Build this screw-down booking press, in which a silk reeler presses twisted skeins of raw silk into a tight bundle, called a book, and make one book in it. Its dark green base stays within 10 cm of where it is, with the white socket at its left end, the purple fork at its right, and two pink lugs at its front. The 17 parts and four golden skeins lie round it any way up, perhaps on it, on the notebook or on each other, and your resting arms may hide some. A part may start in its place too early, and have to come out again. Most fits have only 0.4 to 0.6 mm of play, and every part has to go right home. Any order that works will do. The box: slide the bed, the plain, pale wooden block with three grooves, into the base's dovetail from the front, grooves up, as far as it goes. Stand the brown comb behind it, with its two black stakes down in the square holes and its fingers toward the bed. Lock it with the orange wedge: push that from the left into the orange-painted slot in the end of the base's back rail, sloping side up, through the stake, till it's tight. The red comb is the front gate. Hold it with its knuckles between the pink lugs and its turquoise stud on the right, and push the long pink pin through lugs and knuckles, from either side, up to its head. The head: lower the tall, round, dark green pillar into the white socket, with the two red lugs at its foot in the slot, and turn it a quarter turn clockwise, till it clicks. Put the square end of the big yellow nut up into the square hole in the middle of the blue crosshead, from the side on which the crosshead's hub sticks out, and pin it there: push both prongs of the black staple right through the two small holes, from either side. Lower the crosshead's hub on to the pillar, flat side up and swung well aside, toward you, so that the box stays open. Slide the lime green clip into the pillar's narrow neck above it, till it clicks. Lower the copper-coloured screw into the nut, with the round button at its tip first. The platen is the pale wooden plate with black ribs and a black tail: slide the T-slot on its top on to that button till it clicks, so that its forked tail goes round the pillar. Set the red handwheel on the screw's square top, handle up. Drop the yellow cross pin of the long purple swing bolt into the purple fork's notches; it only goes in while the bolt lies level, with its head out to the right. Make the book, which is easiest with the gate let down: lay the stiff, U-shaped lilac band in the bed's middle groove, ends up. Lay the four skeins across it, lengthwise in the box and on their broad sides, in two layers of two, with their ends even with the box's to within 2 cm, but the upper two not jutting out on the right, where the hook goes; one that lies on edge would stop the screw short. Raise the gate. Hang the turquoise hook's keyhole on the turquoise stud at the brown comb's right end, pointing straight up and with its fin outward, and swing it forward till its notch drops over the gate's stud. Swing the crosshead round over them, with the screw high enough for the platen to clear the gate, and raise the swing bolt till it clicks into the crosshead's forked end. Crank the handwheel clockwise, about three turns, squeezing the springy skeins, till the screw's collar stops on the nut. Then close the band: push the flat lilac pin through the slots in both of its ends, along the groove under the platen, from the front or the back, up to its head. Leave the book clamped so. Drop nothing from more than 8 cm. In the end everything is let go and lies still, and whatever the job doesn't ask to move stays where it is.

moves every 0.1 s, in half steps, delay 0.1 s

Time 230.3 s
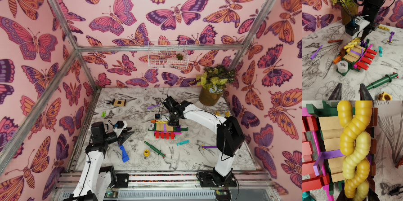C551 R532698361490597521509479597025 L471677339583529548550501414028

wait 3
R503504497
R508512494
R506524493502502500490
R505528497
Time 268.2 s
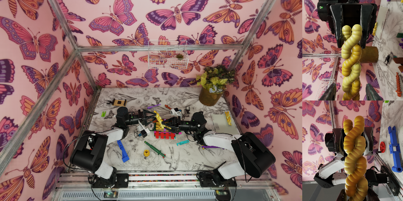C551 R514666339400496509496600500025 L506666354599500517500600500045

L506500508
L500498506
L500498506
L499498504
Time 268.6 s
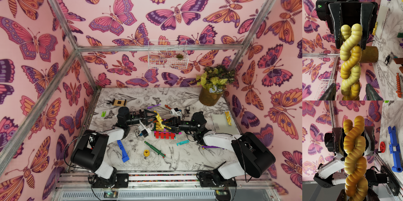C551 R514666339400496509496600500025 L507666354598500518500600500045

L499498504
hold
hold
L500498502500500500460
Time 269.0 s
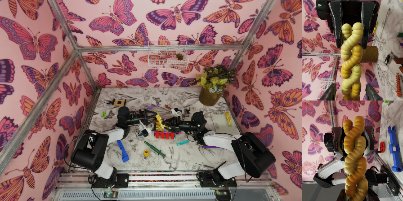C551 R514666339400496509496600500025 L507666354598500518500600500045

L500498502502500500460
L500498500502500500474
L500498500502500500475
L500498500502500500475
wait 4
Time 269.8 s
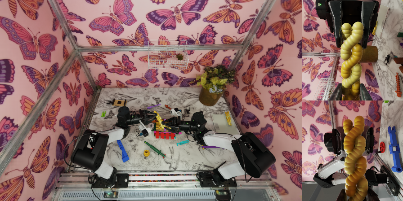C551 R514666339400496509496600500025 L507666355598500518500600499026

R500500498500500500514
R500500498500500500508
R500500498500500500507
hold
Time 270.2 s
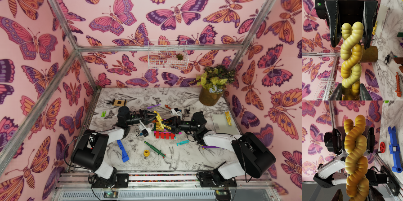C551 R514666339401496509496600501034 L507666355598501518500600500026

hold
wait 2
R521500499 L502500500493498502490
R542502498 L503504503488494507490
R569502497 L505508505478486513490
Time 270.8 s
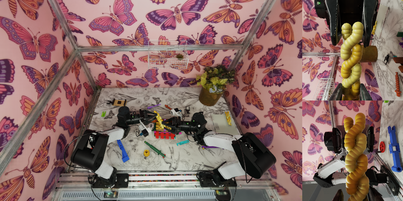C551 R515666338400496509496600500033 L507667355598501519499600498026

R583502497 L507512506472482520490
R585506491510498492500 L506520508465478524490
R580510485520496487500 L505532512458476526490
R564514485532494481500 L503540513453474529490
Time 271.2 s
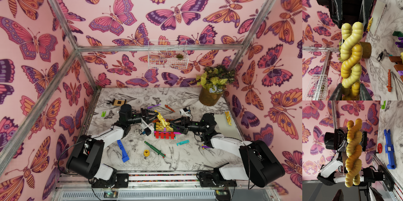C551 R528665339401497513497600505033 L509666356596511526492599487026

R550524484537494476500 L501544511453472531490
R538532487538496475500 L500542508453472531490
R537526493542498474500 L499538506453472531490
R538518497546498475500 L499538506451470529490
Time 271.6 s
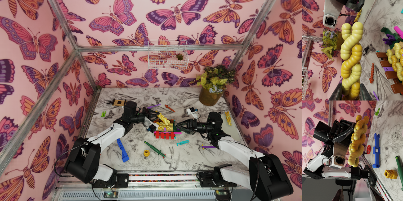C551 R536668337401505514508597524033 L510670359589531533480592467026

R540516498548498475500 L497538505451470529490
R538516495548498475500 L497542505449470528490
R539516493548498475500 L497546505447470528490
R539512493550498476500 L497552505447470530490
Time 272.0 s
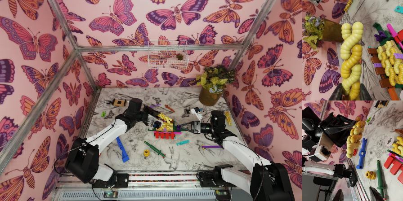C551 R542671337403514518521586546033 L511672361579549537474582448026

R538510495550500476500 L498552501447470530490
R540510496550502476500 L498548501447470530490
R540510498550502476500 L496546499449470530490
R541508500550502474500 L495546497449470530490
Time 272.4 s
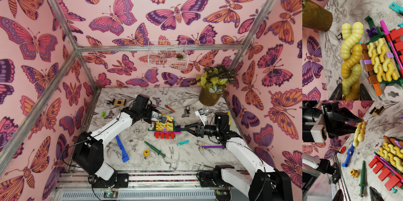C551 R548674336405520523530569566033 L513676363566566535472565429026

R541510500548502473500 L493548494449470530490
R541508500548502473500 L494548492449470530490
R541506500550502476500 L494546492449470530490
R539506500550502476500 L494546490447470530490
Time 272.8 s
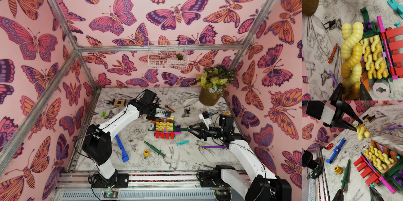C551 R554676336408525531539546580033 L514679365552581528475546415026

R538510497548502475500 L493544488447470530490
R536516495543502476500 L491546485447470530490
R537520493541502477500 L490546481446470532490
R531520493531500483500 L489554477451472529490
